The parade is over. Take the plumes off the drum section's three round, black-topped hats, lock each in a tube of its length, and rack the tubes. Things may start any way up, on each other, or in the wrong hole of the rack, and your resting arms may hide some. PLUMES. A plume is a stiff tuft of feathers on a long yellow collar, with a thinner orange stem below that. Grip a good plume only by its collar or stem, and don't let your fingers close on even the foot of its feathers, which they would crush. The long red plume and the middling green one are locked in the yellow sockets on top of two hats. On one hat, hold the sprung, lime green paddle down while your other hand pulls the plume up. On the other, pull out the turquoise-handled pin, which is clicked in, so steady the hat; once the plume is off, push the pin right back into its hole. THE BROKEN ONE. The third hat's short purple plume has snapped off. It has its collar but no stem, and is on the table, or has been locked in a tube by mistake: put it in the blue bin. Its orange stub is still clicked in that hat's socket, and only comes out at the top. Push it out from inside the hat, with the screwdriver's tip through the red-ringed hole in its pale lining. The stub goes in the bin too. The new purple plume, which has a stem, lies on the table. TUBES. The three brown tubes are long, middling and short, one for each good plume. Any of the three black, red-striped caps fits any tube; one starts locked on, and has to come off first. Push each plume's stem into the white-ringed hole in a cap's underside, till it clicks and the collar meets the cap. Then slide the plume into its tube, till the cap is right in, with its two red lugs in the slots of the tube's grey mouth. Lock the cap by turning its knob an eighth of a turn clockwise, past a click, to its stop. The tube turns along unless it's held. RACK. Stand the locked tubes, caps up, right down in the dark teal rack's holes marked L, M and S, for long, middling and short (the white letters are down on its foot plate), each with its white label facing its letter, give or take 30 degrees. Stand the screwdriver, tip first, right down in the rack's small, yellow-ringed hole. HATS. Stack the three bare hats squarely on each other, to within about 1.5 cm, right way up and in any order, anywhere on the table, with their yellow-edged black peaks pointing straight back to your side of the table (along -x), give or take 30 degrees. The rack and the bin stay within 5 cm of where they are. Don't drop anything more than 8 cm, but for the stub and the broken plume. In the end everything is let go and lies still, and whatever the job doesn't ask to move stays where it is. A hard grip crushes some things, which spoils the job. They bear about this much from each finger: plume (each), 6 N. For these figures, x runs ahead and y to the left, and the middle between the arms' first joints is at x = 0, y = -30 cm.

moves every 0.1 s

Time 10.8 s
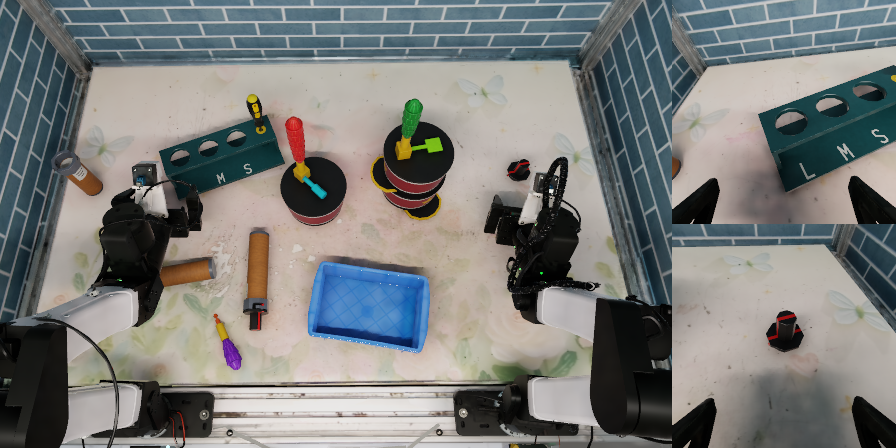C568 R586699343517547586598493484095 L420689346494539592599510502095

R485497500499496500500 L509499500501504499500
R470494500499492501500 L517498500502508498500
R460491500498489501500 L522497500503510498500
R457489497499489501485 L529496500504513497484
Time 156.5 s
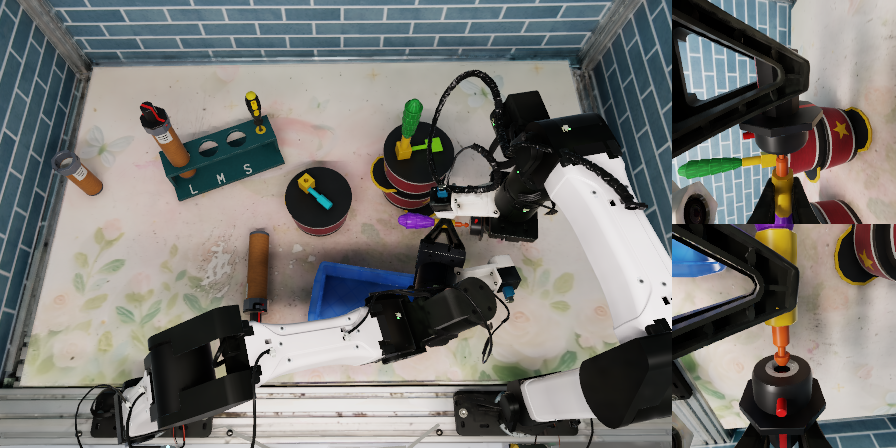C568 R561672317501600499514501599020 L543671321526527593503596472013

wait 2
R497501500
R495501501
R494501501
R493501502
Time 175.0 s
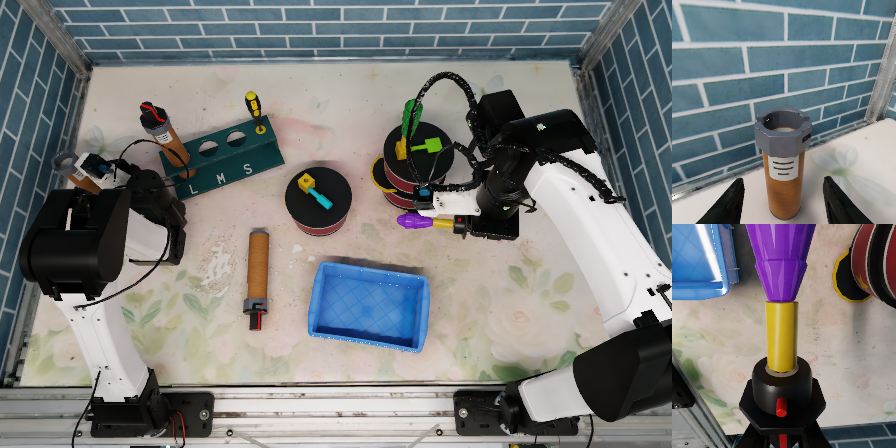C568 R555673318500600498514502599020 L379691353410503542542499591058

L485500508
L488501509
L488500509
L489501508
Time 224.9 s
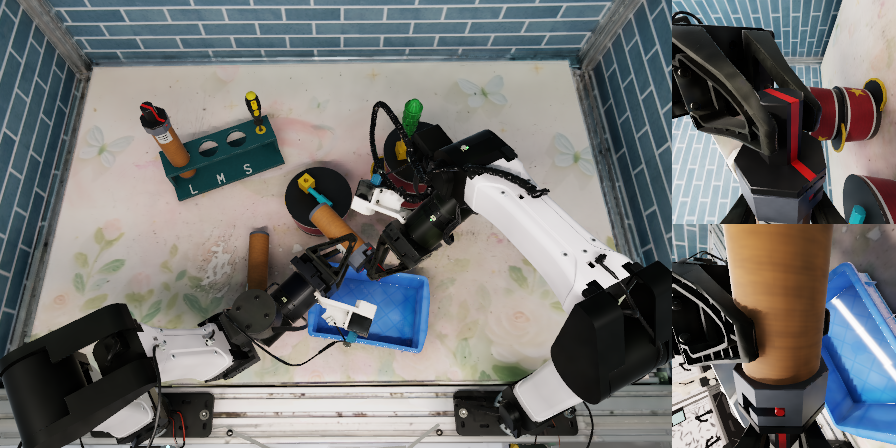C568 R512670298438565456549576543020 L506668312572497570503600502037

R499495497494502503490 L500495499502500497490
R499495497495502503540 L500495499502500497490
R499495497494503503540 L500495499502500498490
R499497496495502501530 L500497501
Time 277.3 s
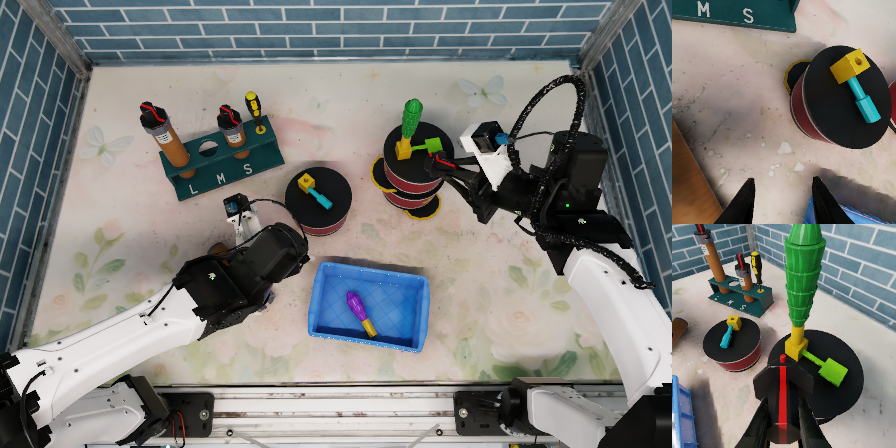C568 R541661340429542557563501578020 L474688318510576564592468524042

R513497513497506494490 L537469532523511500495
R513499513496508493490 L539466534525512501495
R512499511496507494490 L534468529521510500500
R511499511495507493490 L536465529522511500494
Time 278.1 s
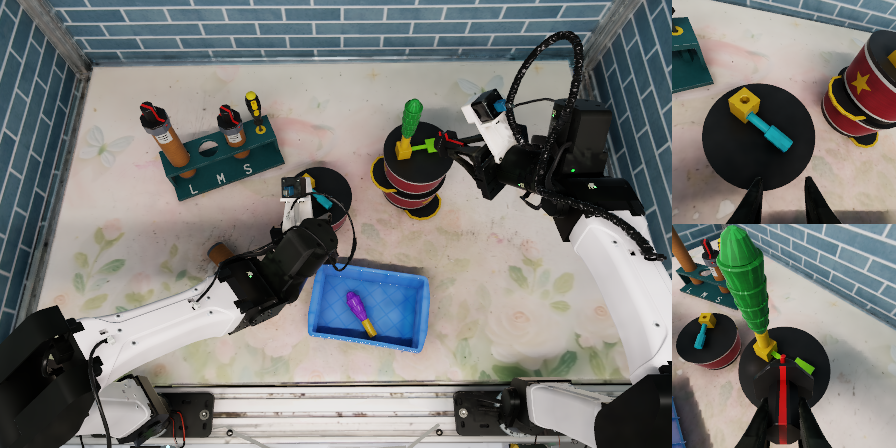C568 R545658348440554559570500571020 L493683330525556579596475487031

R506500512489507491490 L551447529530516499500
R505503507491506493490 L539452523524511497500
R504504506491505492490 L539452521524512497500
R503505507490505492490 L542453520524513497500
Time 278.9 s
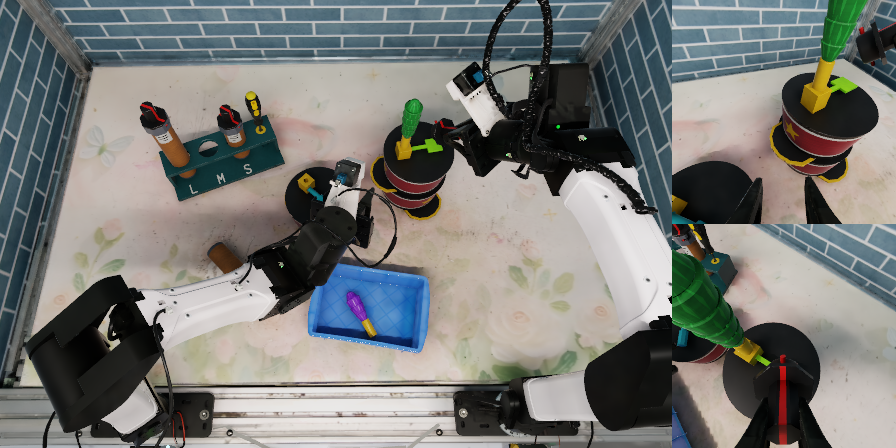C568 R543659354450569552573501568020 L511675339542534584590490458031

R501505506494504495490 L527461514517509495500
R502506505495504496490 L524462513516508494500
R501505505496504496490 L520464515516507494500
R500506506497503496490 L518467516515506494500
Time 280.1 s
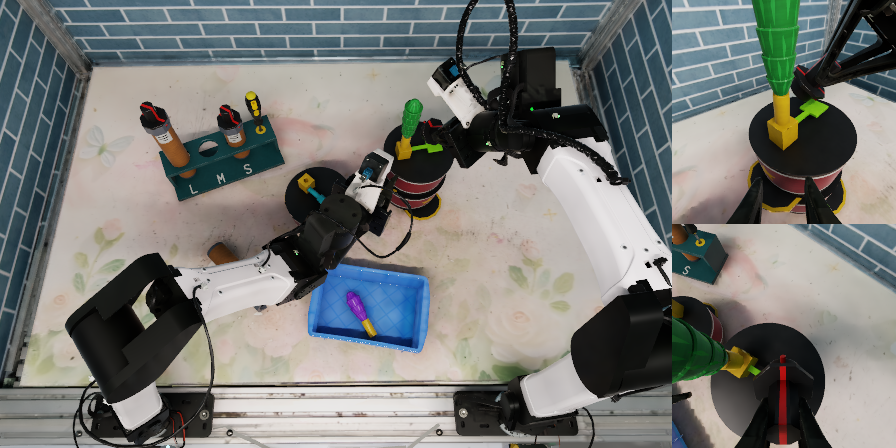C568 R541664358456576547574501567020 L520673344554523581583502444031

R504498501 L507469507508501492500
R504498501 L506469507508501492500
R504498501 L505473506507500493500
R503498502 L503482504505500495500
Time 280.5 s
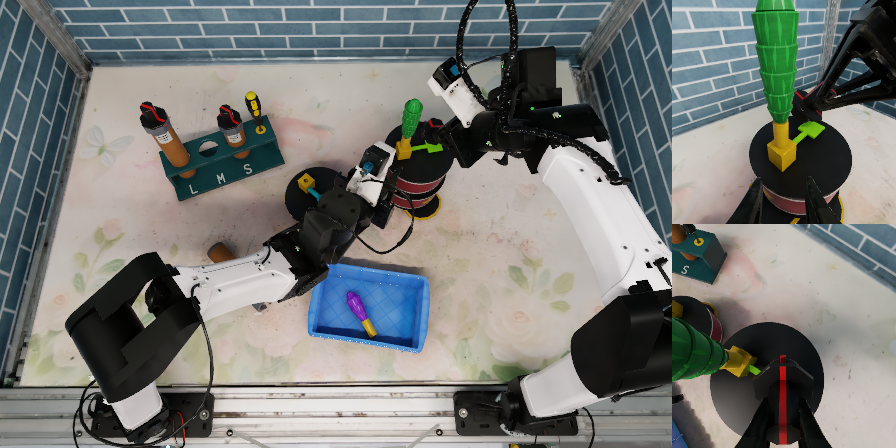C568 R541664358456577547574501567020 L522667346556515582583500444031

R502499501 L501491502503500497500
L500497501
hold
L500502500
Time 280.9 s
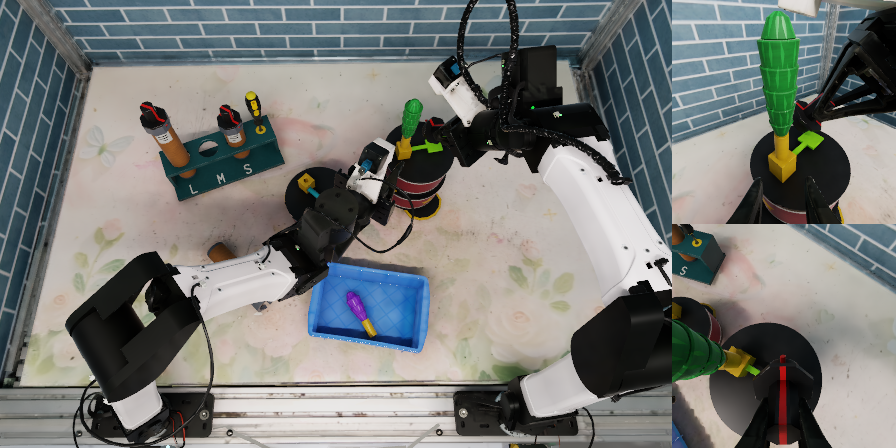C568 R541663358457577548575501566020 L522665346556512582583500444031

L500503499
L500502499
L500502499
L500502499
L500502499
L500502499
L500502499
L500502499
L500502499
L500502499
L500502499
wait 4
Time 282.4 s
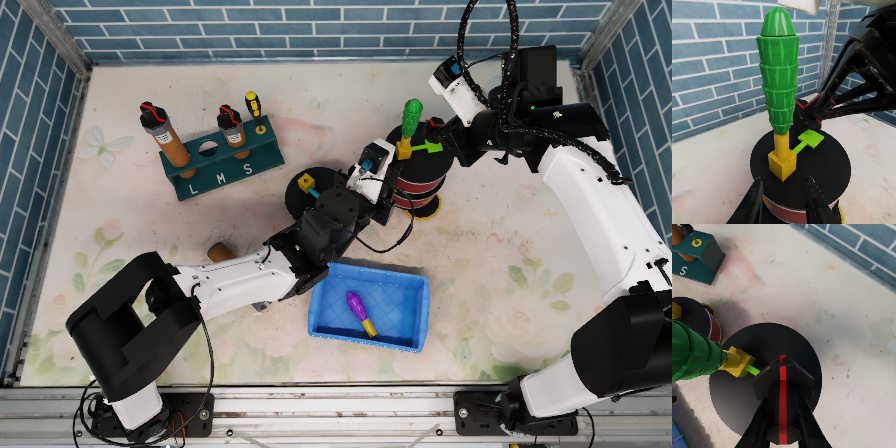C568 R541663358457577548575501566020 L522665346556513582583500444031

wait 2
R501505501500501499490 L505502508
R501509501 L509503516
R502509501 L510502515
R502510501 L509500516
R502508502 L508498515
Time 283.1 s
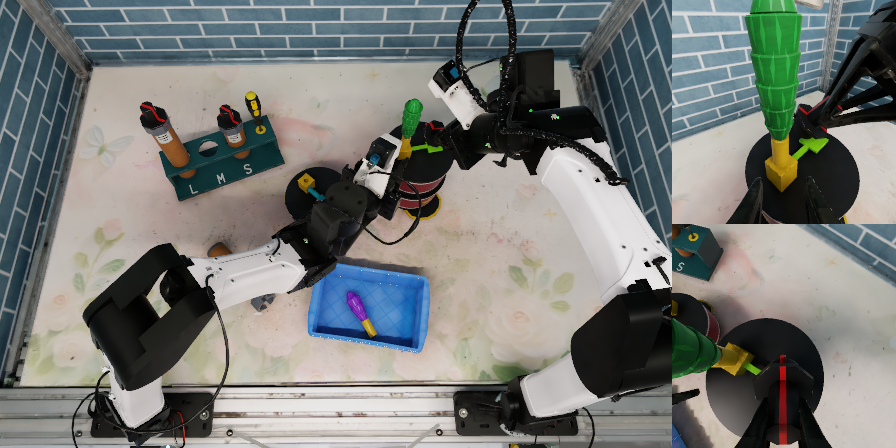C568 R541666358458577547575501566020 L525667350555514582583500444031

R502508503 L510496516
R502507503 L508497513
R502507503 L506499511
R502509503 L506499510
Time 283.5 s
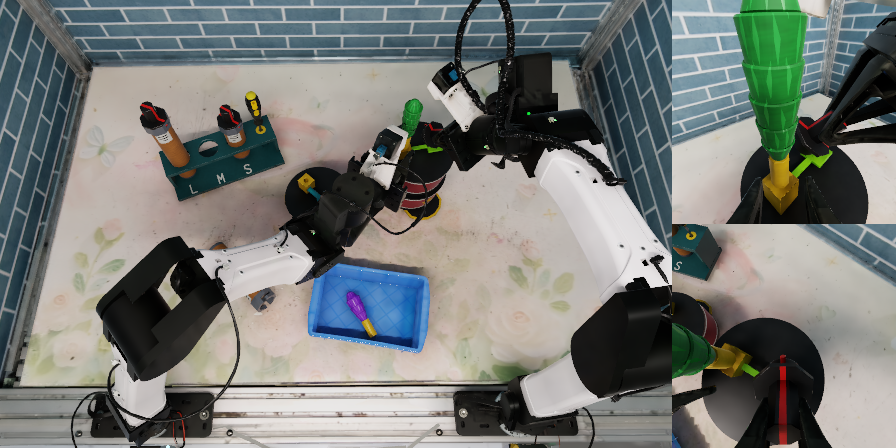C568 R541667358458577548575501566020 L527667354555514582583500444031

R503510501 L505498510
R503513500 L504498508
R504514499 L503497507
R503513499 L503496506
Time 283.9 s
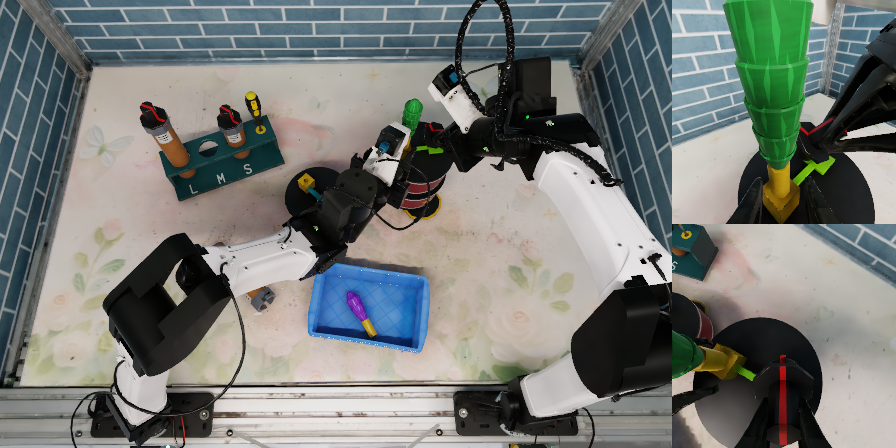C568 R542669359458576549576500566020 L528668355555514582583500444031

R502511498 L503496506
R502509498 L502496505
R502509497 L502496505
R502509497 L501497504
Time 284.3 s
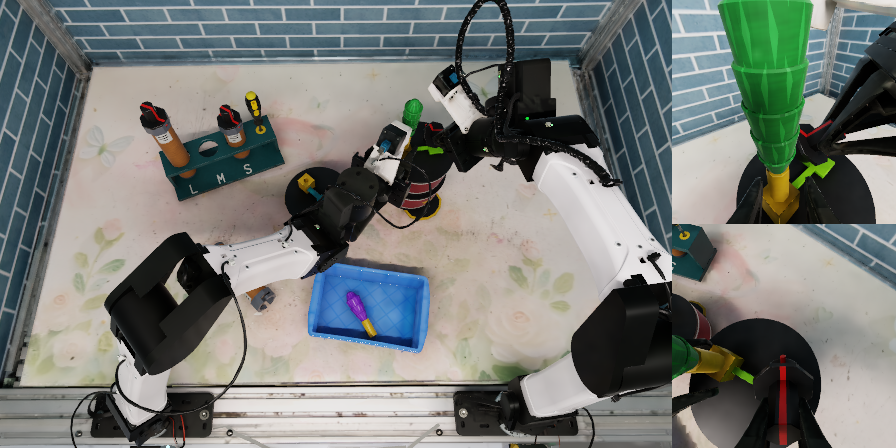C568 R542669359458576550576499565020 L528668356555514582583500444031

R502509497 L501497504
R502508496 L501497503
R502508495 L501498502
R501508495497500499490
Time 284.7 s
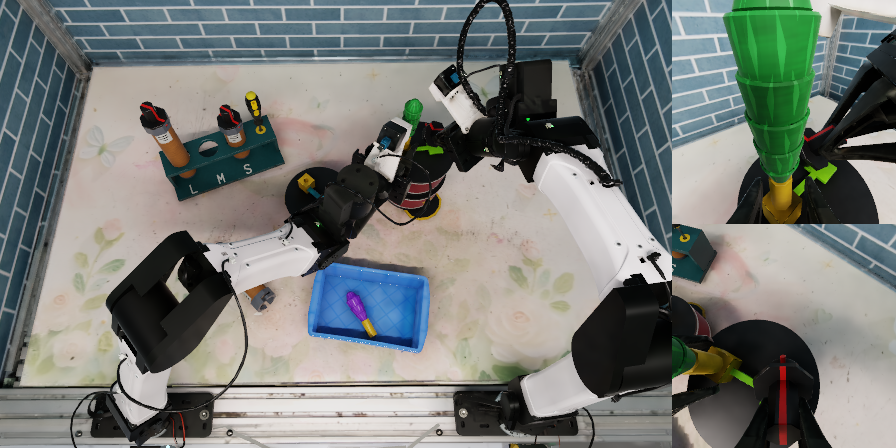C568 R542669360457575550576500566020 L529667357556513582583500444031

R501508495497500499490
R501508495497500499490
R501508495497500499490
R502508495497500499490
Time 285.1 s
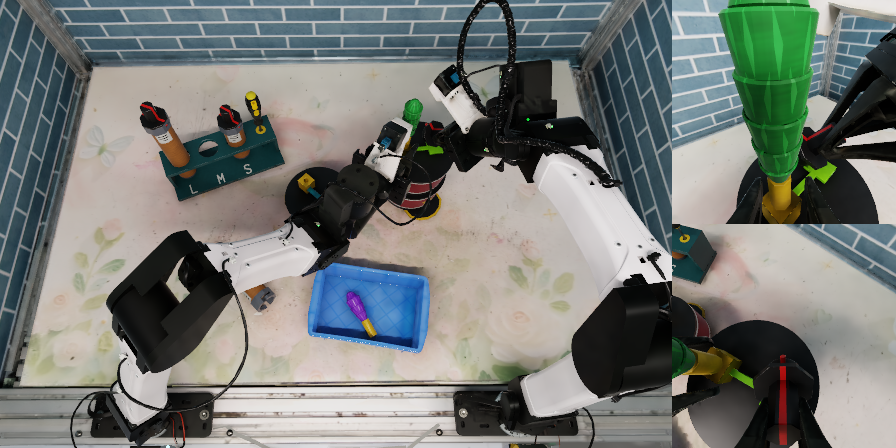C568 R542669360457575550576499566020 L529667356556513582583500444031

R501508495497500499490 L499499501500501501500
R501508494497500499490 L498498502
R501508494497500498490 L498499501500501501488
R502508494496500498490 L499498500500501501488
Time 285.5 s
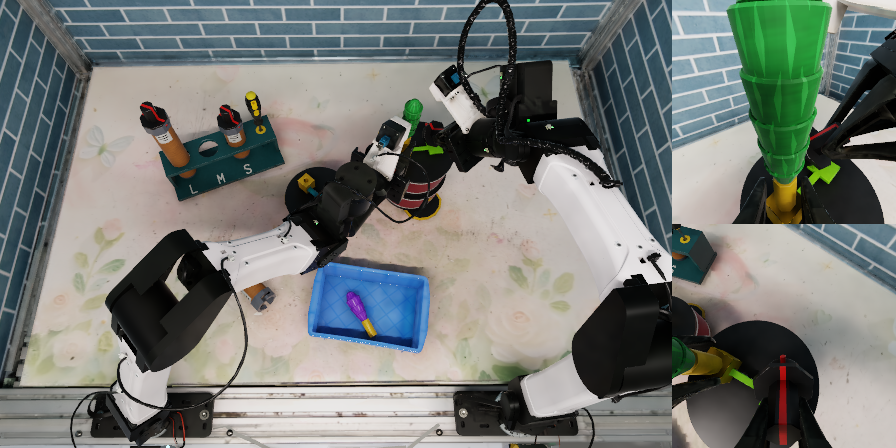C568 R542669360457575551576499566020 L528668357556514582582500443023

R502508494496500498490 L500498499500501501494
R502508494496500498490 L500498499
R501508494496500498490 L500497499
R501508494496500498490 L500496499
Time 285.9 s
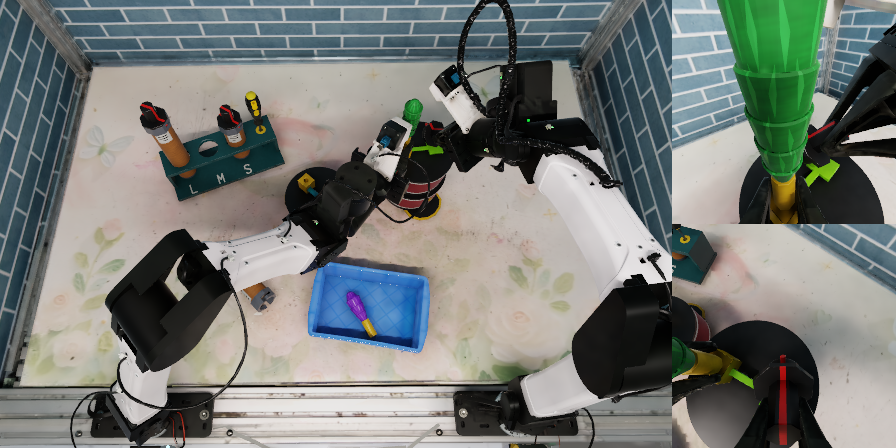C568 R542669360457575551576499566020 L528668357557514581582501443020

R502508495496500498490 L499496500500500499493
R502508495496501499490 L499496500500500499492
R502508495496501499490 L499496499500500499495
R502508495496501499490 L499497499
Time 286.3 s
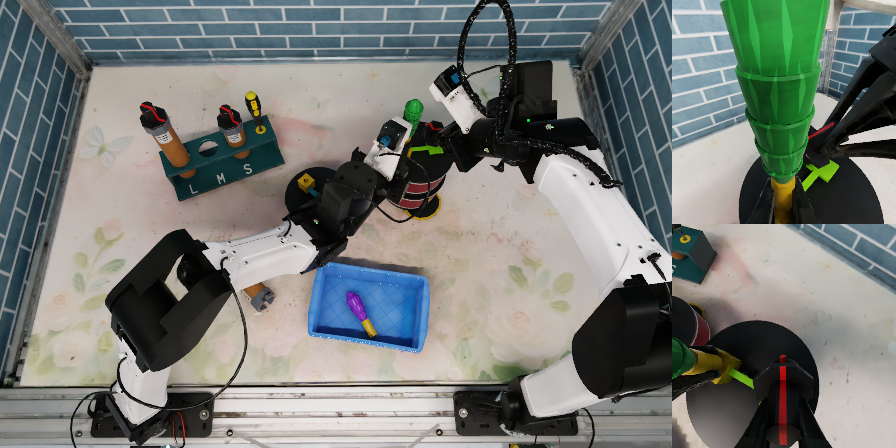C568 R542669360457575551575499566020 L528668357557514581582501442013

R502508495496501499490 L499497499
R502508495496501499490 L499497499
R502508495496500499490 L499497499
R502508495496500499490 L499497499
R501508495496500499490 L499497499
R501508495496501499490 L499498499
R501508495496501499490 L499498500
R502508495496501499490 L499498500
R502508495496501499490 L499498500
R502508495496501499490 L499498500
R502508495496501499490 L499498500
R502508495496501499490 L499498500
R502508495496501499490 L499498500
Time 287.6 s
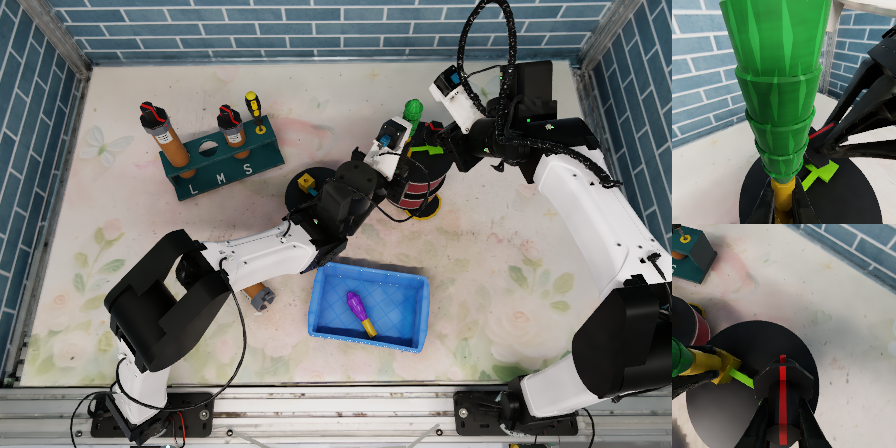C568 R542669360457575551575499566020 L528668357557514581582501442013

R502508495496501499490
R501508495496501499490
R501508495496501499490
R502508495496501499490
R502507495496501499490
R502507496497500499490
R501506496497500499490 L500497500
R501506496497500499490 L501494501
R501506496497501499490 L501493501
R501506496497501499490 L501491501
R502506496497501499490 L501488501
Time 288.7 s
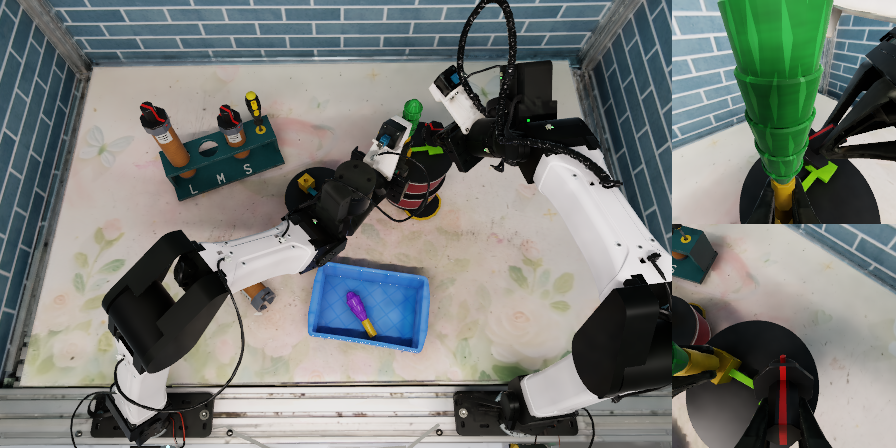C568 R542669360456575550575499566020 L528667357557515581581501442013

R502506496 L501487501
R502506497 L501485501
R502506497 L502484502
R502506497 L502484502
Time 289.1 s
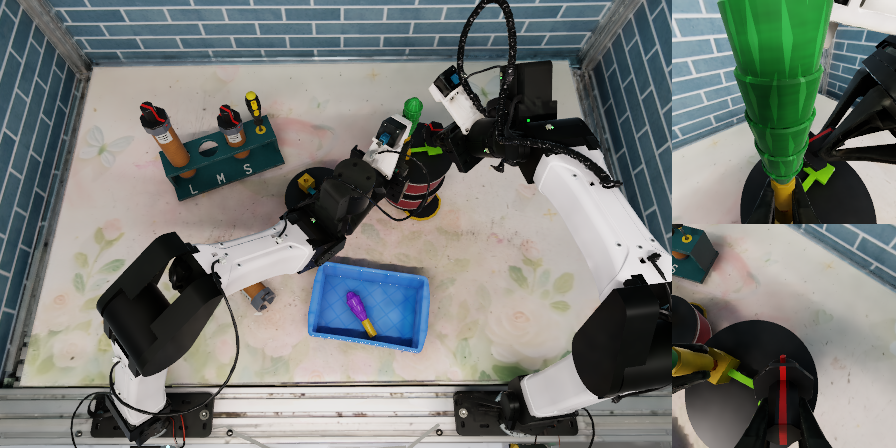C568 R542669359456575550575500566020 L528665356558515580581501442013

R502506497 L503483503
R502506497 L503482503
R502506497 L503484503
R501506497 L503485502
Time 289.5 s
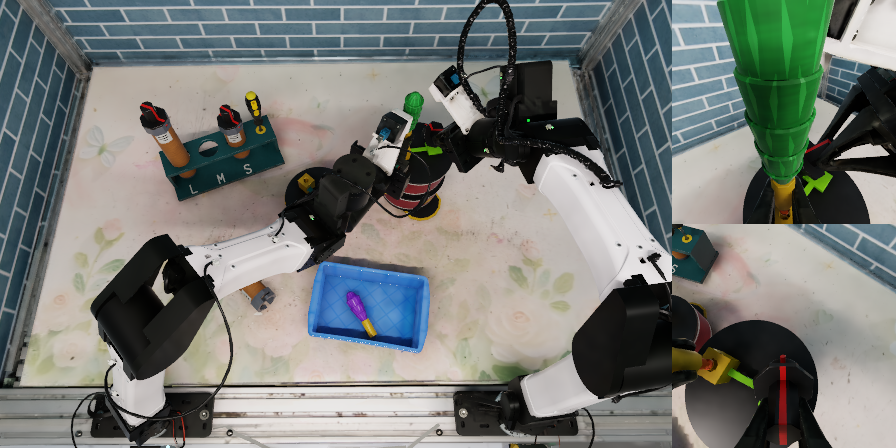C568 R542669359456575550575500566020 L528662356558514580581501442013

R501506497 L503487502
R502506497 L503489503
R502506497 L504491503
R502506497 L503492503
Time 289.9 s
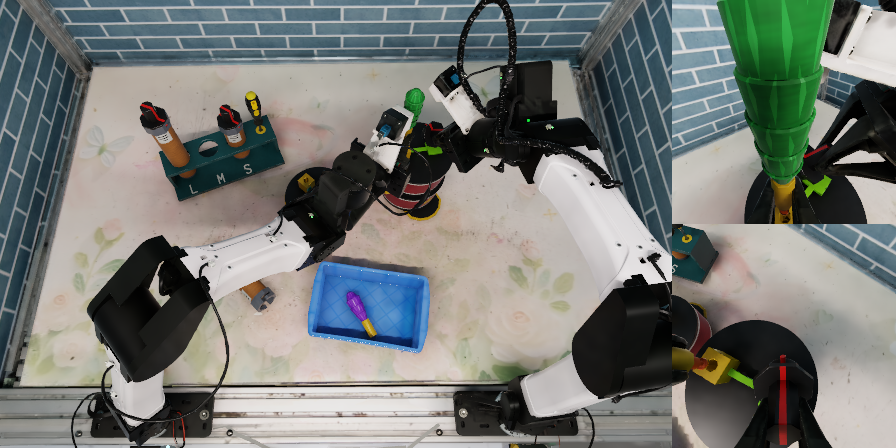C568 R542669359456575550575500566020 L528660356558514580581501442013

R502506497 L503494503
R502506497 L503494502
R502506497 L503493503
R502506497 L503494502
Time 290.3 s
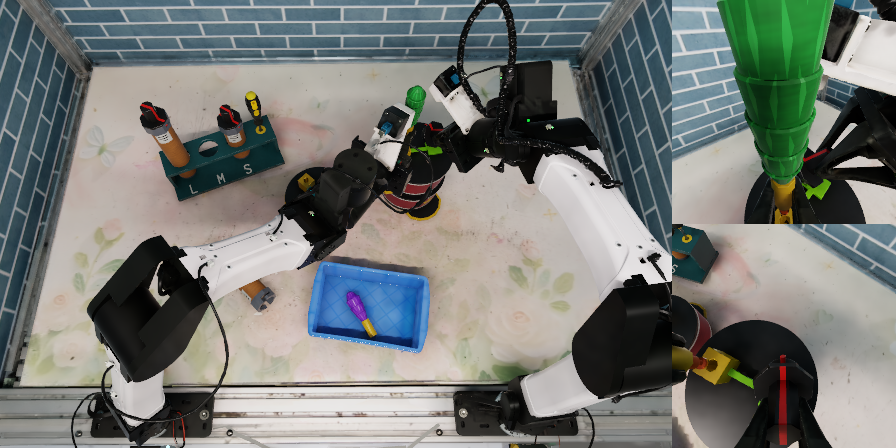C568 R542669359456575550575500566020 L528659357558514580581500442013

R502506497 L502498501
R502506497 L501502500
R502506497 L501504500
R502506497 L501503500
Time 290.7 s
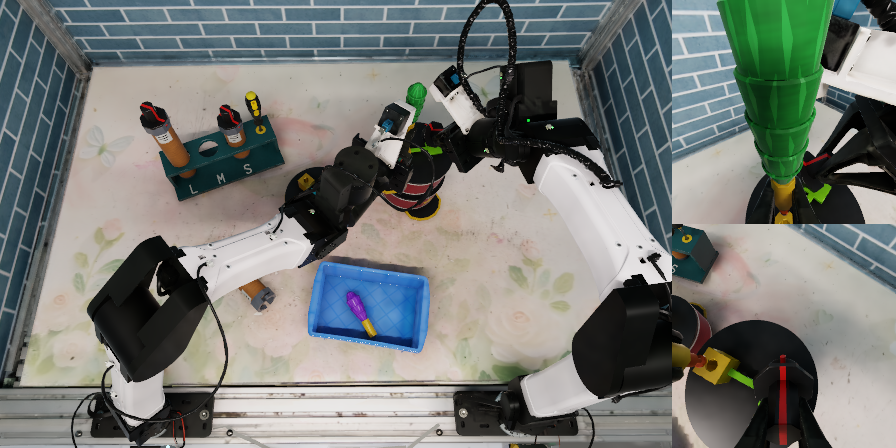C568 R542669359456575550575500566020 L528658357557514581582501442013

R502506497 L501502500
R502506497 L501502500
R502506497 L501502500
R502506497 L501502500
R502506497
R502506497
R502506497
R502506497 L501502500
R502506497
R502506497 L500502500
R502506497 L500502500
R502506497 L500502500
R502506497 L500502500
R502506497 L500502500
R502506497 L500502500
R504495499 L500502500
R505484500 L500502500
R507475500505503498490 L495499497494504497500
R507469503514504498490 L491496494488507493500
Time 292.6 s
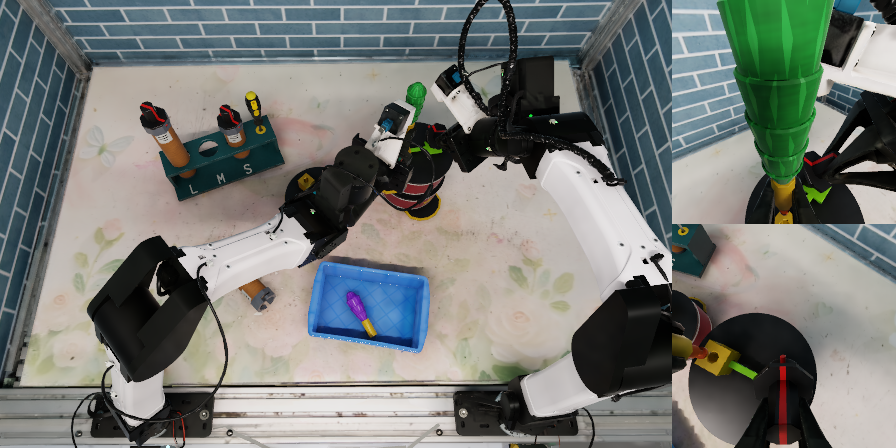C568 R543669358459578548576500565020 L528658357558515580581499442013

R507466503522506499490 L487493491483510491500
R505459503529507500490 L484486489480511489500
R503456505532508501490 L485484486478512488500
R500454508535509502490 L488488484477513489500
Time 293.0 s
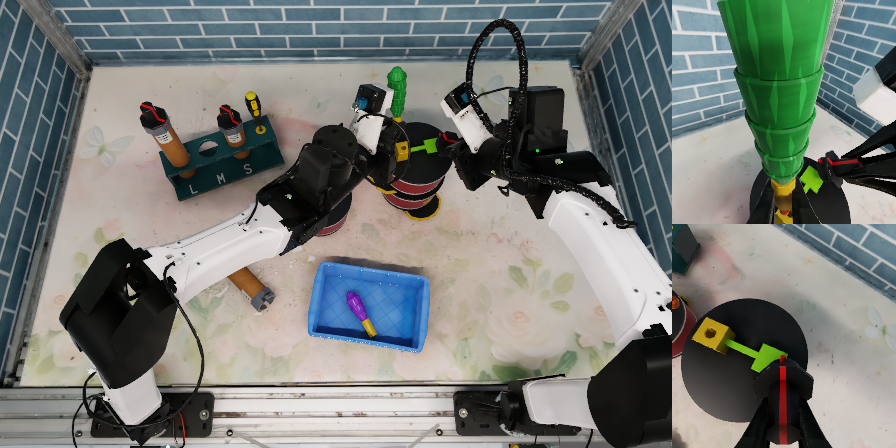C568 R547668353467572561580488559020 L523655357565522573576480438013

R497453507536509503490 L491492484475513490500
R494444508540509505490 L492491485474513491500
R490435504543510506490 L492483485475513491500
R486431499544510507490 L492477484475513491500
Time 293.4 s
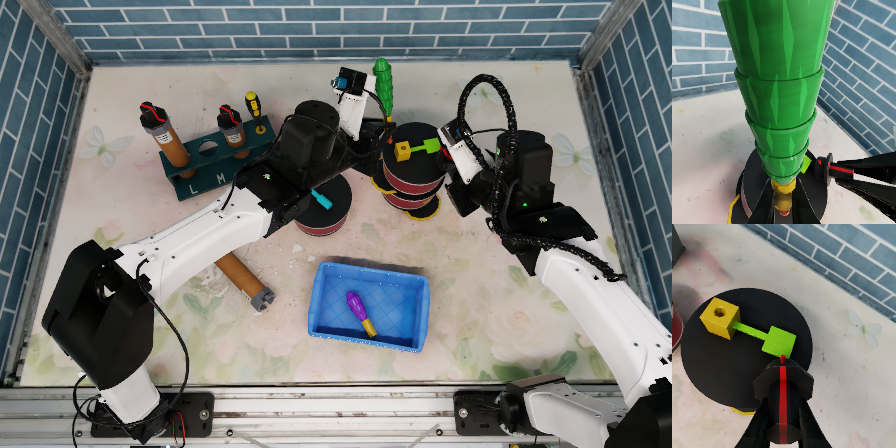C568 R546670347474561575583474550020 L520655357572533561569459440013

R480427494543510507490 L493475482477513491500
R485427502536508508490 L497481482483511493500
R484426499535508509490 L498485481484510494500
R487429498533509509490 L498486482485510495500
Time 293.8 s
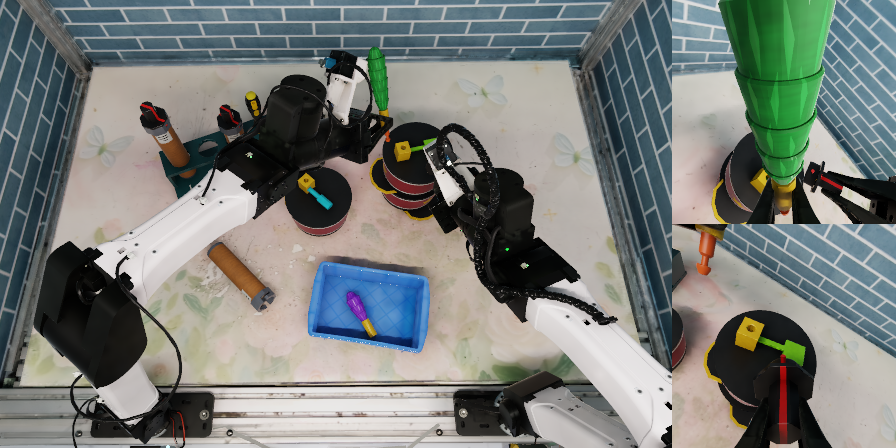C568 R540665341478545586583463541020 L519651355579537549562445444013

R481434486534507508490 L498480485484510494500
R477432482535506509490 L498478488484510493500
R480431484534507510490 L499483488484510494500
R482429486536507510490 L502490486480512494500
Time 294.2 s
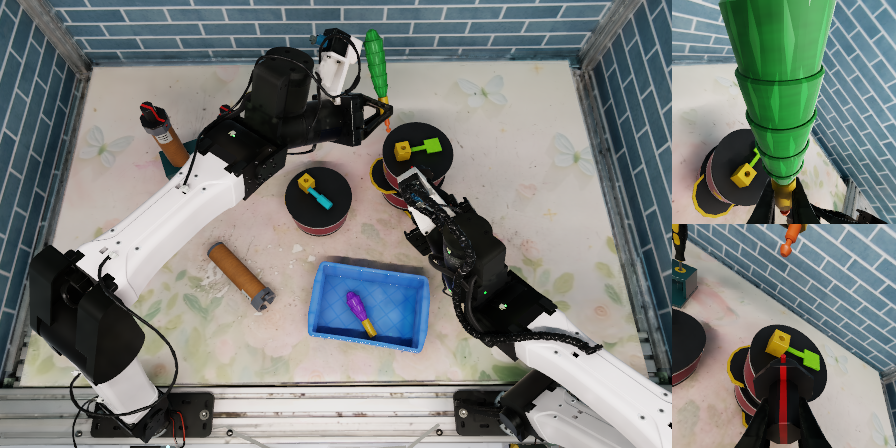C568 R531663333480531593581452534020 L518641354584536541554435446013

R483428486538507511490 L504495485476513494500
R485431487538507512490 L505498485473515494500
R487432489537507514490 L505498483472515494500
R492433492534508516490 L506497480472516494500
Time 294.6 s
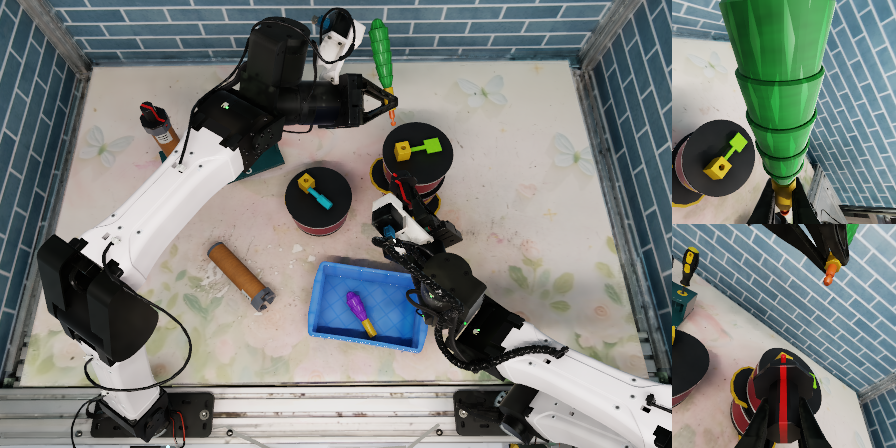C568 R524659329481511598578442521020 L519637354590536525543422455013

R494433492533508518490 L506497478471516494500
R496433491532508520490 L506498476471517494500
R497437491530508521490 L505500475471517494500
R502441491525506521490 L503504478477514496500
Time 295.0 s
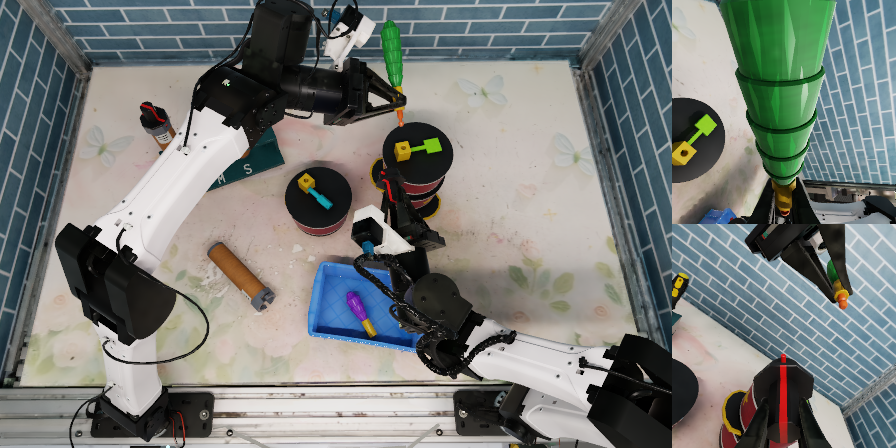C568 R519655328486493599579439507020 L522633350594533507533411468013

R507443492520504521490 L501507479483510498500
R510446493517502521490 L499507480488507499500
R508453493514501518490 L499507481491505500500
R505458494512500516490 L499507479493505500500
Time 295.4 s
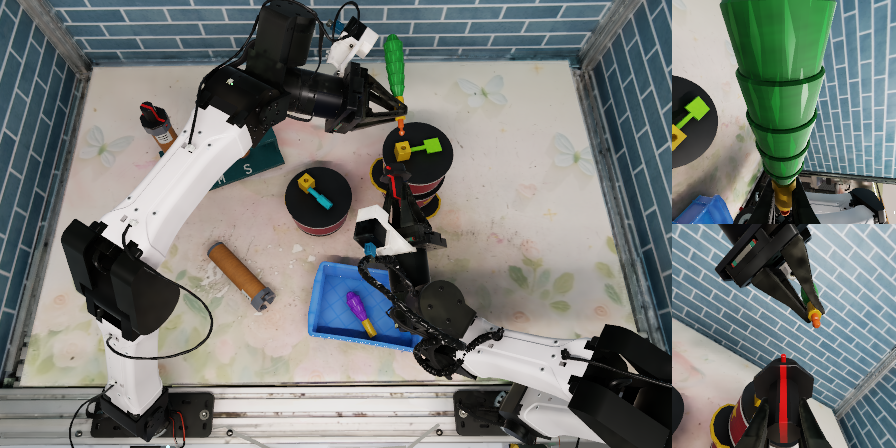C568 R521651327491485598582443499020 L522637348594533501532408476013

R504462494511499515490 L498501479496504499500
R503465495510499514490 L497494478498504498500
R502468496509499513490 L498487480500504497500
R502473496507499511490 L499484483501504497500
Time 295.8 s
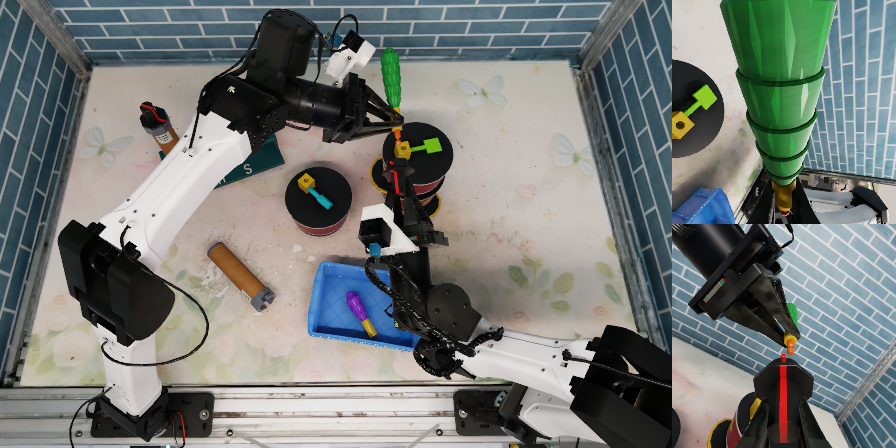C568 R521645327492479597586449496020 L522639346594534500533408479013

R502482497505499508490 L500486485500504497500
R502491498503499504490 L500490485499504497500
R500498500 L500490485499504498500
L500491485499504498500
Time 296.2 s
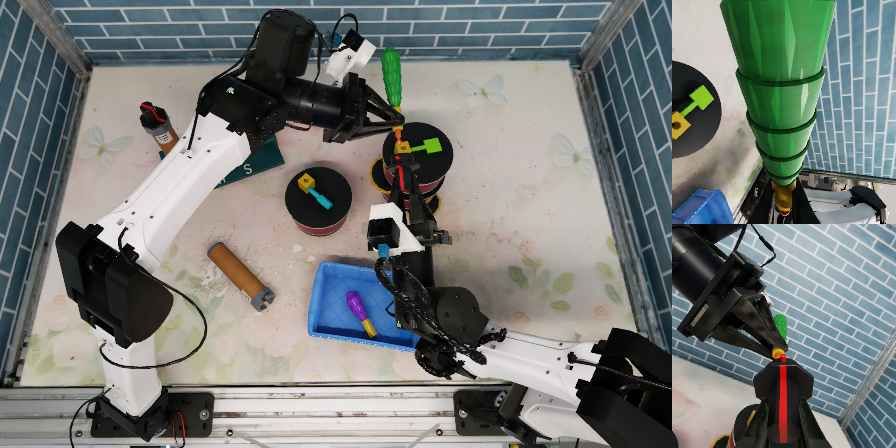C568 R522641326493474596589455494020 L522638346594533500533408478013

R498502501 L500490486500504498500
R498503501 L499494489499503498500
R498503501 L499498494
R498503501 L500502499
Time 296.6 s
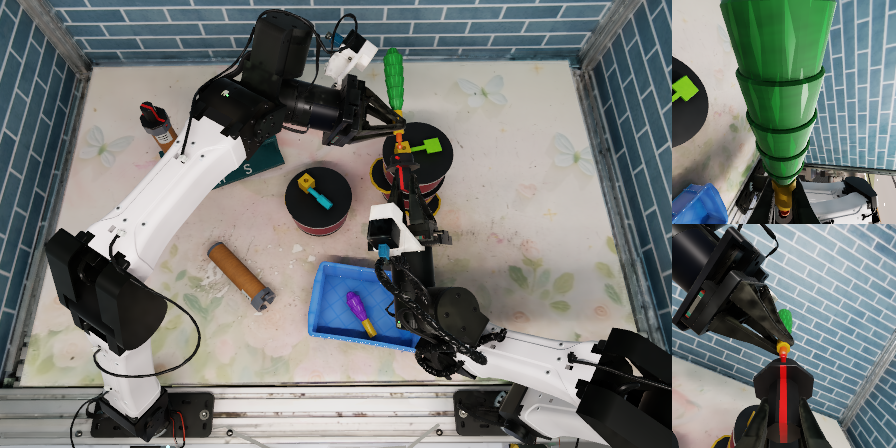C568 R522641326493474596589455495020 L521635342595531497530407477013

R499503501 L500503502
R499503501 L500503502
R499503501 L500503503
R499503500 L500504503
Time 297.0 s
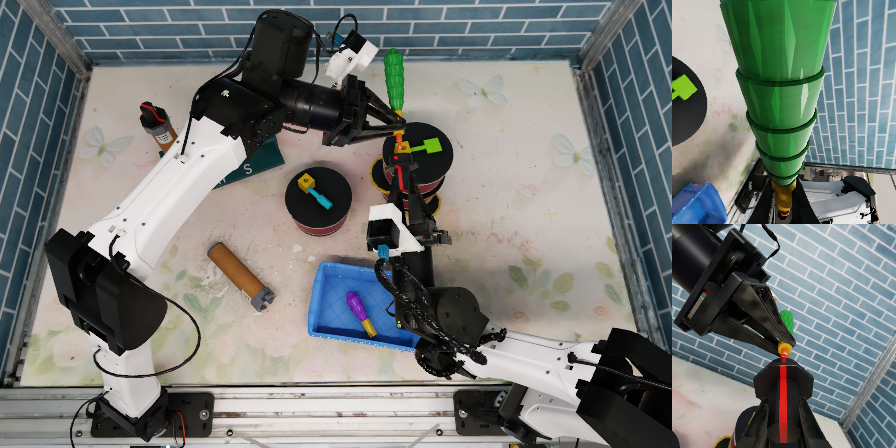C568 R521641326492474596589454495020 L522635342595531497530407478013

R499503500 L500503503
R500503501 L500503503
R500503501 L500503502
R500502500 L500503502
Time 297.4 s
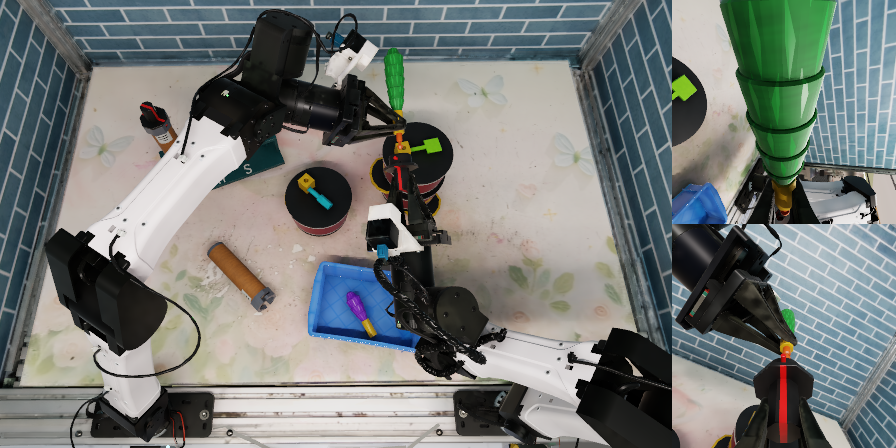C568 R521641326492475596589454495020 L522635342595531497530407477013

L500503502
L500504502
L501503501
L501504501
L501504501
L500504502
L500503501
L500503501
L501503501
L500502501
L500501501
hold
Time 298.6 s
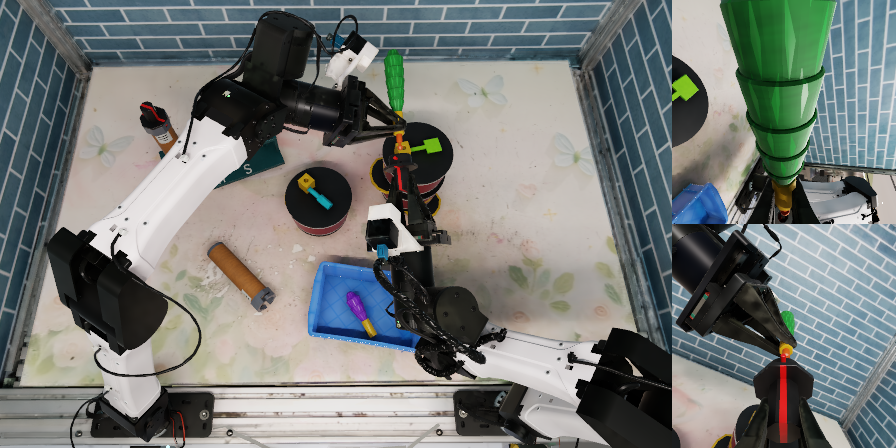C568 R521641326492475596589454495020 L522636342595531497530407478013

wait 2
L499502500
L499503499500498500500
L499503497
L498499496
L498489497503498498500
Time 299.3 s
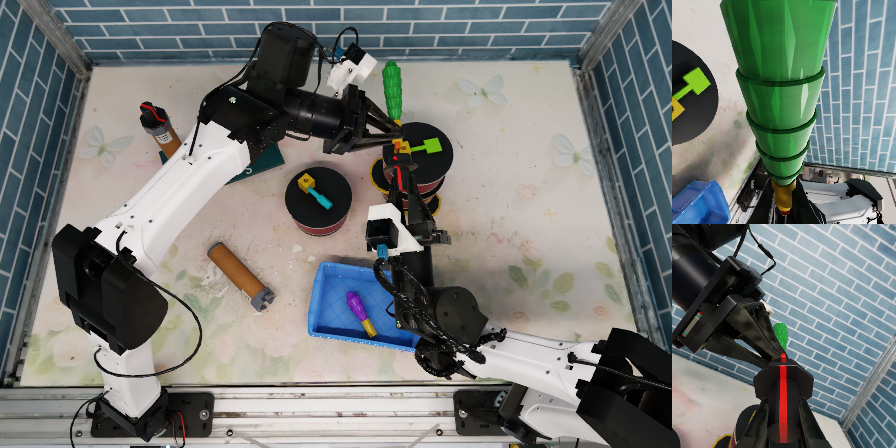C568 R521641326492475596589454495020 L522641342594533496531407482013

L498484497505498497500
L498482496505498498500
L498480496505499498500
L498478495505499498500
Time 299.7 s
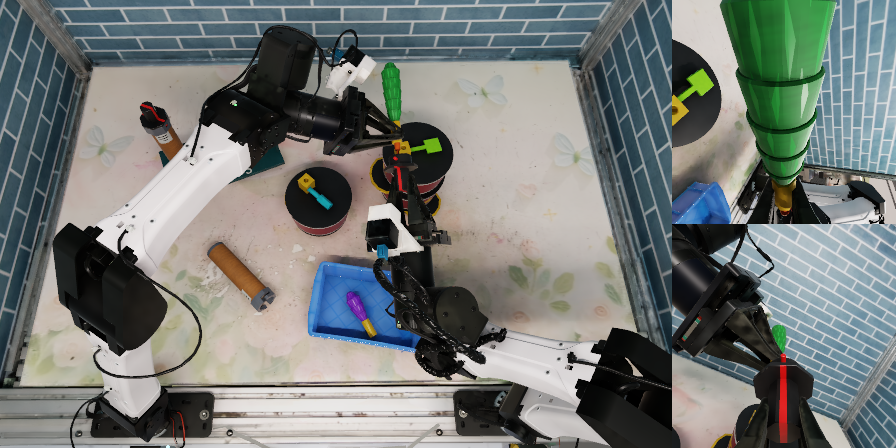C568 R521641326492475596588454495020 L522642343595532497531407482013

L498479495505499498500
L499484496504500498500
L500492498
hold
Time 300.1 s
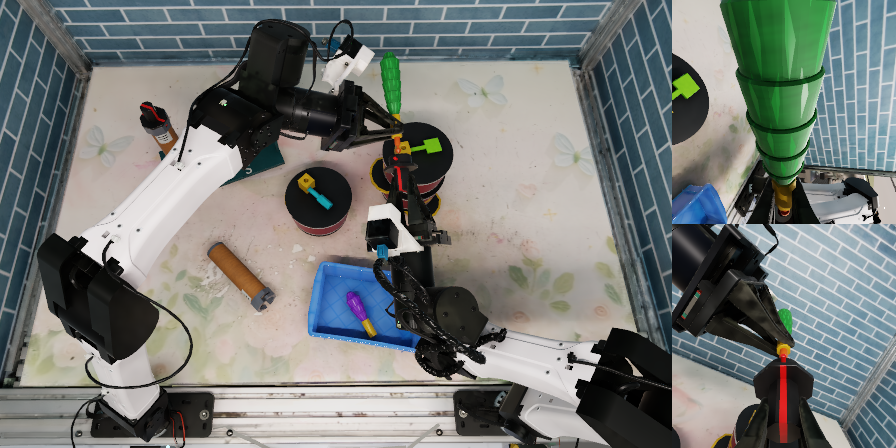C568 R521641326492475596588454495020 L521636341595530499529407478013

L501504501
L501504502
L501504501
L501504501
L501503501
L501504501
L501503501
L501503501
L501503501
L501503501
L501503501
L501503501
hold
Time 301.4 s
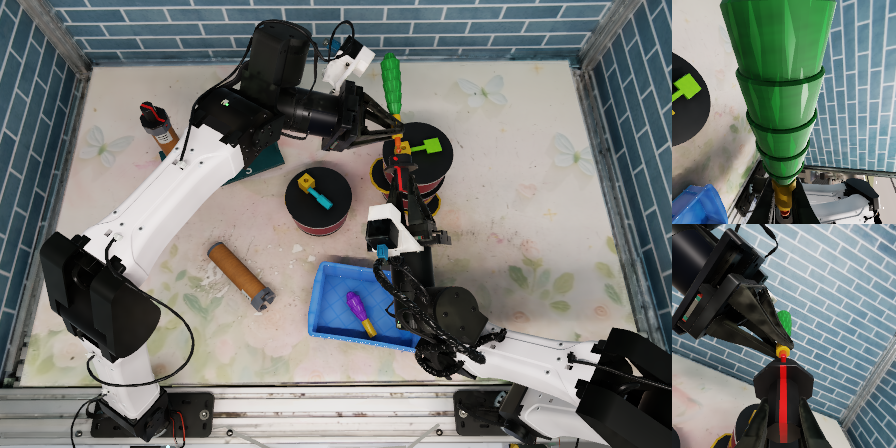C568 R521641326492475596588454495020 L521637342595531499530407478013

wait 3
L500499498
L501499497
L501499497
L500499498
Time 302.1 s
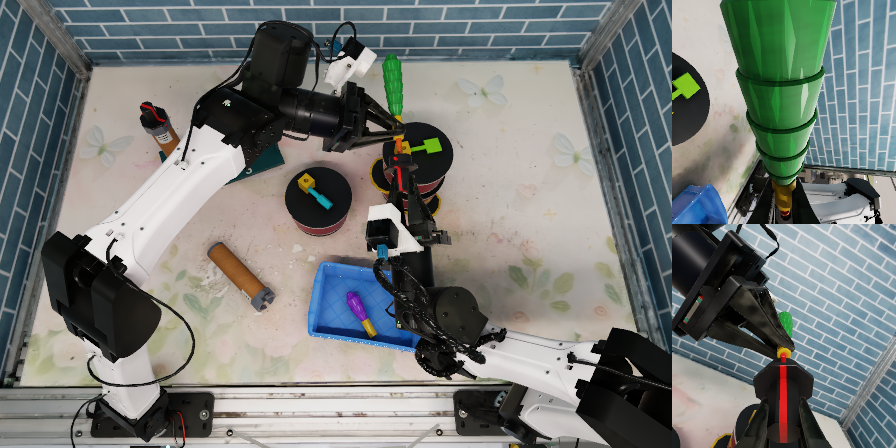C568 R521641326492475596588454495020 L522637341595531498530407478013

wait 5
R500499503
R500499506
R498498507
R497497509
